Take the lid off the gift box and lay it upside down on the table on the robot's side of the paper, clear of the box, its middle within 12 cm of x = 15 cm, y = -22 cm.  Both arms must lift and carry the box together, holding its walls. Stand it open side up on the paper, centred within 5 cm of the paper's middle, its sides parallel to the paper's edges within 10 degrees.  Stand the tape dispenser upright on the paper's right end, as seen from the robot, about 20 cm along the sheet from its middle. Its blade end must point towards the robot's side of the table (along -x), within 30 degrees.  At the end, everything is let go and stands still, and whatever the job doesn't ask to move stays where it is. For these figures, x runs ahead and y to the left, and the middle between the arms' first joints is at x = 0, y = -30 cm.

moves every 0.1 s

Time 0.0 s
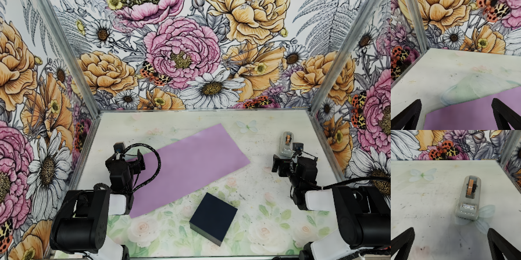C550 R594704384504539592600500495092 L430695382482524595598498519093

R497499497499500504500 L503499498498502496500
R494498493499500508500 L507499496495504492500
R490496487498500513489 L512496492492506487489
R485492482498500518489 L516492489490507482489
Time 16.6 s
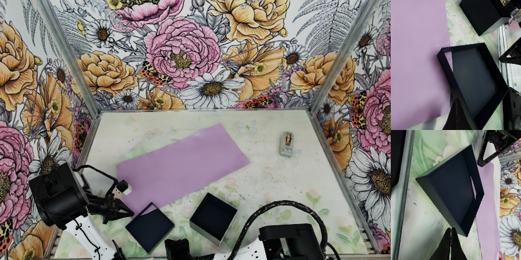C550 R474716304444553564493421560000 L441716327583555495529449419000

R519514498500501490500 L497504491497503502500
R511507500501501494500 L499503494497502501500
R508503501501501496500 L500502496
R505502501 L501501498
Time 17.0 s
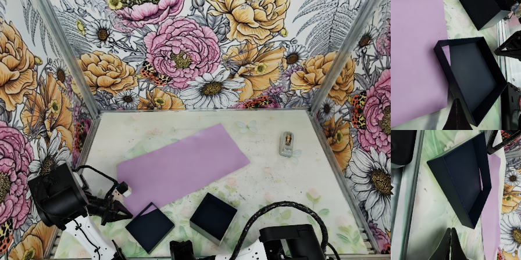C550 R479719304449557565488421560000 L440717325582557492528448419000

R503501501
hold
hold
hold
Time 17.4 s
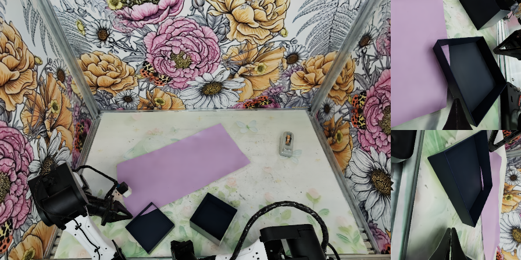C550 R479719304450557565488421560000 L440717325582557492528448420000

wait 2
R500486499 L500486501
R501472498 L498472502
R503468499495506503514 L505468503499498503514
R502471499489511505507 L511469505499496509507
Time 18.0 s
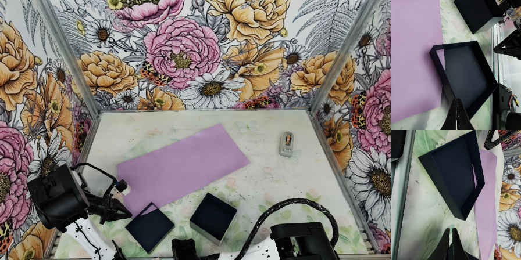C550 R481713304450558565490422562006 L440712325581557491529446421006

R503479500485517507506 L521474504499496511506
R507486501483520507500 L528479503499496511500
R513490502482521506500 L531484505501496511500
R516490502481522507500 L530486508504496511500
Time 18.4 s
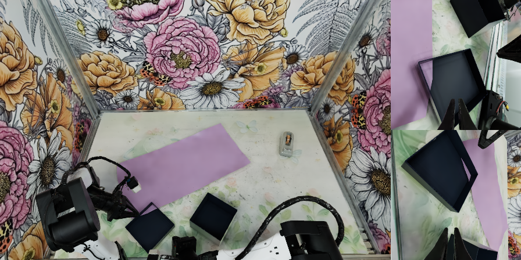C550 R482707304458563565507431572007 L449705323573567488534449421007

R518489502481523508506 L531488512508498511506
R519489503481524509506 L531488515510499510506
R521490504482525509506 L532489517512501509506
R522492505482525509500 L533490518514502509500
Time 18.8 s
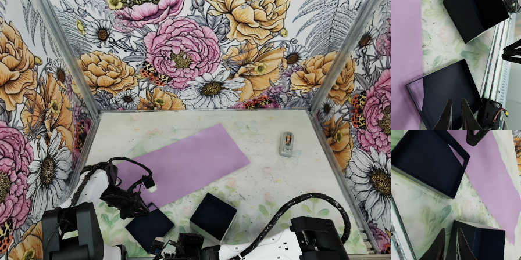C550 R488703305467569564530443577014 L460702323564575488534457416014

R523492505483525509505 L533491519514502508505
R524492504483526509500 L533491519515502509500
R524492504484526509505 L531492521514501510505
R524493503484526509500 L531491523514501510500
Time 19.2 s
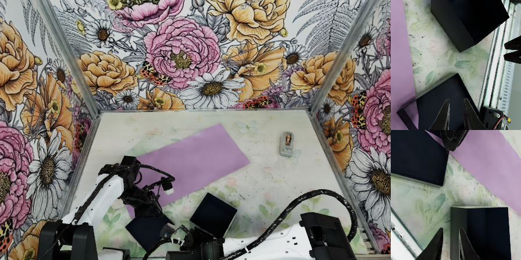C550 R495700307476575562553456573020 L471700322556582486529465411020

R525494504485527509505 L531489526514499510505
R525494504486527509500 L532486530515497509500
R525494504487528509505 L533485531514495508505
R525495503488528509500 L533486531513493508500
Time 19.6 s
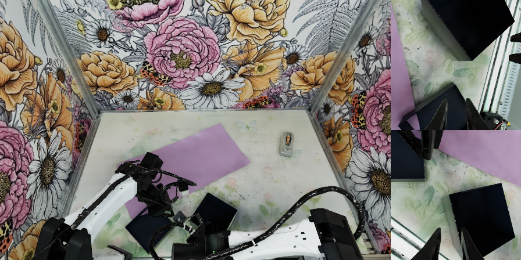C550 R501699309483579560571467563025 L479699323547587487529471409025

R525495503488528509500 L533487531511491507500
R525496503489528509500 L534487530511490507500
R525497503489528508506 L533487529510488506505
R525498503490529508506 L534486528510487506505
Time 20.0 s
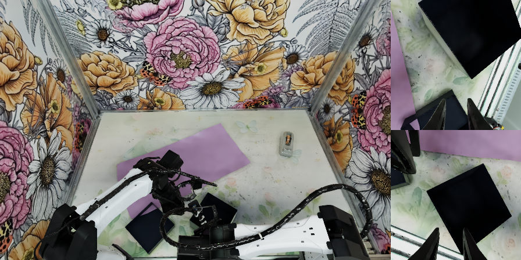C550 R509697311492582556589481541030 L488699325534593488537475410030

R526500502490529507505 L532487528509485505506
R525500502491529507500 L532486527509485505500
R525500501492529506500 L529487525508483505500
R525501501492529506500 L529487523508483505500
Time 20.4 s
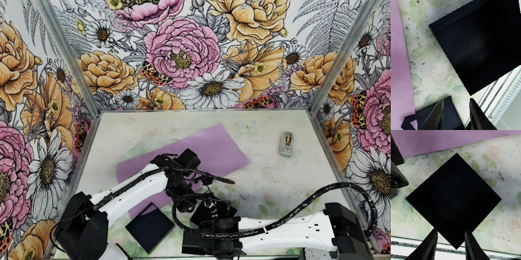C550 R515696312498584553598490519033 L494698327526596491547480414034

R525502501493530505500 L526489522507482504500
R524503501493530505500 L524489521507481504500
R524503500494530504500 L522490520507480504500
R522503499494528504500 L521490519507480504500
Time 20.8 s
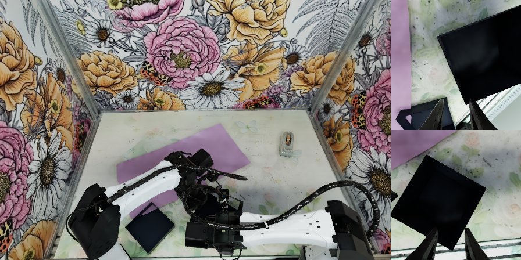C550 R521696314507587549599499488033 L499699329516599494563485423034

R517503498495522502500 L518490518508484501500
R515503498495520501500 L515490518508485500500
R515503498496520501500 L514490517508485500500
R514503498496520500500 L516490517508486500500
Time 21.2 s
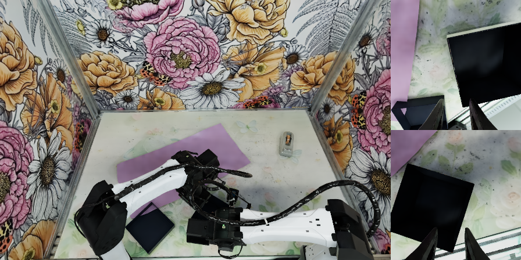C550 R524697314511588547595504470033 L500699330509599495573490433034

R514504499496522501500 L515492517508484501500
R514505499496524500500 L513493516508482502500
R512505498496521499500 L512492516508485501500
R509505497496514497500 L512491516509489498500
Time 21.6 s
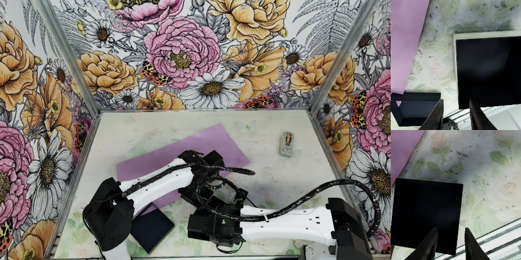C550 R526696315514588544588509453033 L500700330504600495581494442034

R507506496496508496500 L512490515509494496500
R507506497496505495500 L513490515509496495500
R506506497496503494500 L513490514509498495500
R506506497495502494500 L514490514508498495500
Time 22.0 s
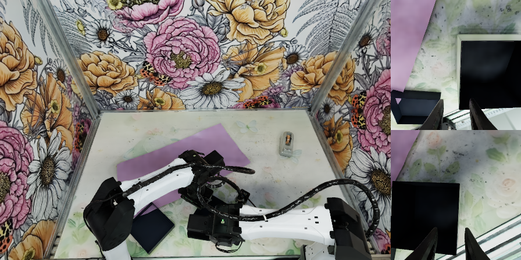C550 R527697315517589543585509448033 L500699331502600497584496446034

R505505498496501494500 L513491513508499495500
R504502498497501496500 L511492511506499495500
R502500499 L506496507504500497500
L503497503
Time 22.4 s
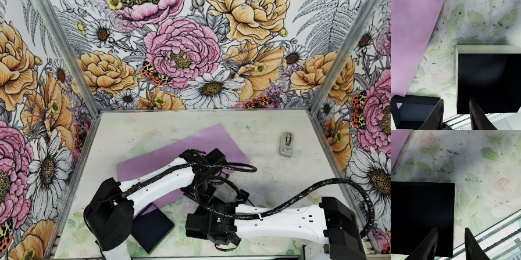C550 R528698314521589540584504447033 L503698333505600502585497447035

L502497501
L501497500
L500497500
L500498499
L499498499
L499498499
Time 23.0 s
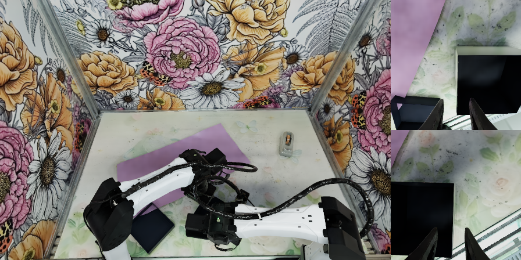C550 R528698314521589539584503446033 L503698334506600503584497447035

L499498499
hold
hold
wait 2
R504513507 L505513504
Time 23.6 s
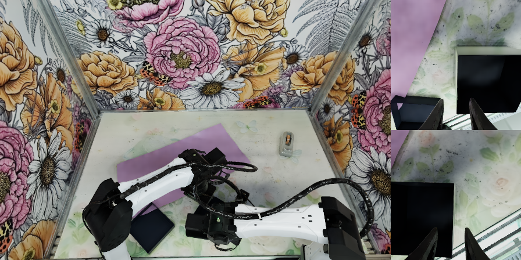C550 R528698314521589540584504446033 L503697334506600503584496447035

R508526514 L511525509
R508525513 L510525508
R506529508 L507536506
R500530505 L503542503498501502500
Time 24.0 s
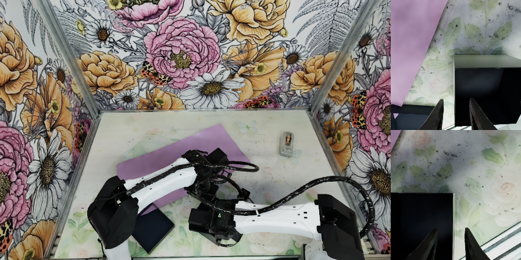C550 R530705318522590539583504445033 L506701336508600505584496447035

R501530502 L500541500497501502500
R501526502 L499537500497501503500
R499516502501500501495 L500527500498501502495
R500510501501500501495 L499521500498501502495
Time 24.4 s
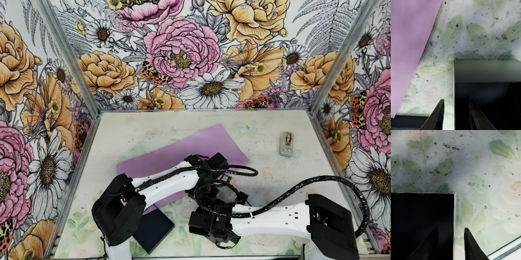C550 R529711318521590539584504446030 L507707337509600505584495446032

R503507500501500500494 L497518498498501502494
R505506499501500499494 L496517497497501503494
R506506499500500499494 L495517496497501503494
R506505499500500499494 L495516496497501504494
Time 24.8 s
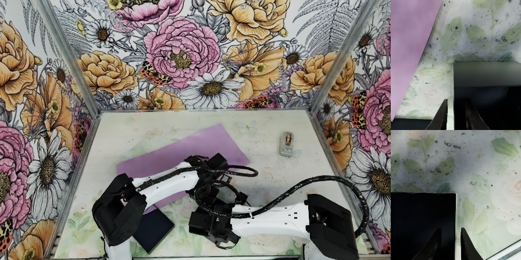C550 R529712318521590539584504446022 L507709337509599505584495446023

R505504499500499499494 L495514496497501503494
R502501500501500500494 L497510498498500502494
R500500501501500500494 L498504499499500501494
R500499501501500500494 L500500500499500500494
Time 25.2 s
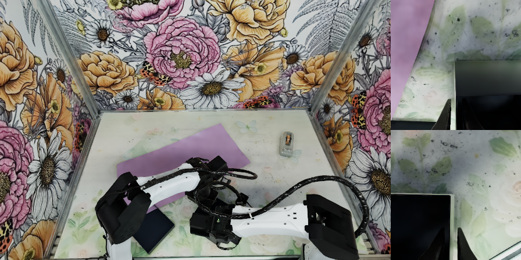C550 R530713318521590539584504446015 L506712336506600503584496446016

R500499501501500500495 L500500500500500500495
R500499501501500500495 L500500500500500500495
R500499501501500500495 L500499500500500500495
hold
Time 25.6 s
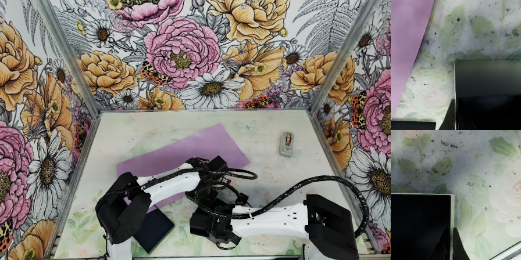C550 R530713318521590539584504446003 L506712336506600503584496446005

hold
hold
hold
hold
R500499500500500500496 L500499500500500500496
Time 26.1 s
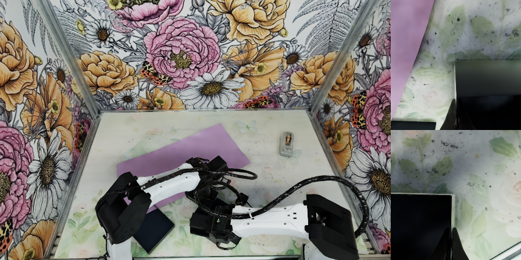C550 R530713318521589539584504446002 L506712336506600503584496445003

hold
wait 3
R500495500500500500507 L501495501500499500507
R500491500 L501491501
R500482500 L501482501
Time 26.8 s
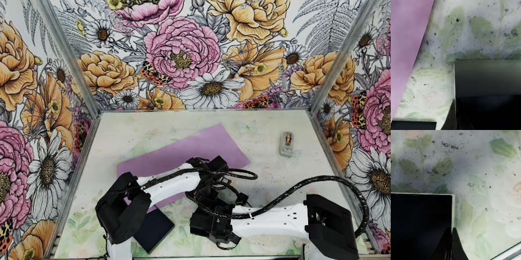C550 R530713319521589540584504446002 L506711336506600503583497445002

R500474500 L501475500
R500465499 L501465500
R500459499 L501460500
R500467500 L500468500
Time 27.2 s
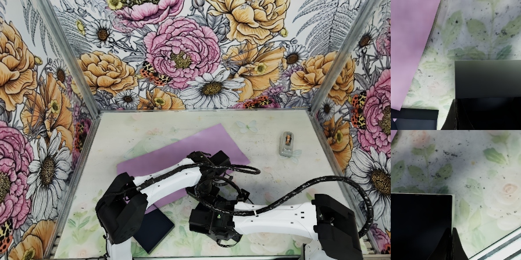C550 R530705319523589539584503445002 L507704336504600502583497445002

R500477500 L499478499
R499487500 L499487499
R498490500 L499489500
R498490500 L499489500
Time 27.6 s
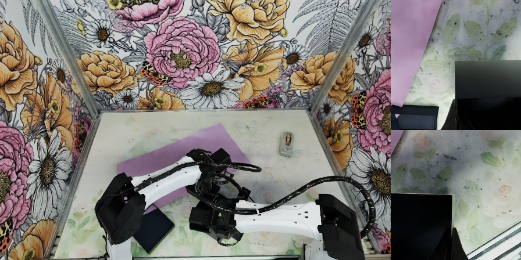C550 R531703319523589539584502446002 L507702336505600502583497445002

R498490500 L499489500
R497491500 L499490500
R497494500 L500492500
R497497500 L500496501
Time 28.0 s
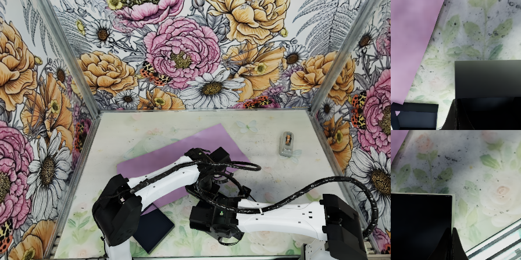C550 R531700318522589539585502447002 L507700336506600502584496445002

R498500500
R498501500
R498501500
R498501500
R498501500
R498501500
R498501500
R498501500
R498501500
hold
R497500508500496501500 L495499505500495500500
R495499516500492501500 L490498510500491500500
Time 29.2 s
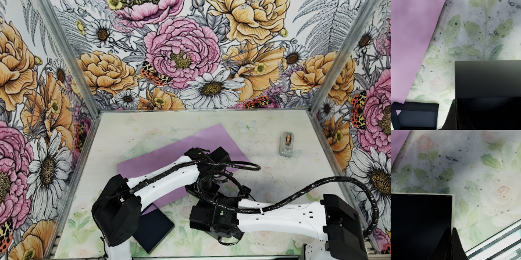C550 R530700319521589540585503447002 L506699336506600503584497446002

R491497530500485500500 L483497517500485500500
R489496540500480499500 L478496523500480500500
R491496534500482499500 L482496518500482499500
R488495536501481498500 L482496519501481499500
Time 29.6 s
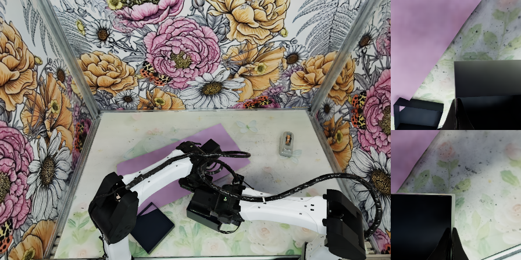C550 R527700329514590542591505460002 L501698342506600504591496459003

R486495538500480498500 L481496520500480500500
R486495537500480498500 L481496521500481500500
R483497540500480498500 L479498524500481501500
R480501541499480498500 L476501524499481501500
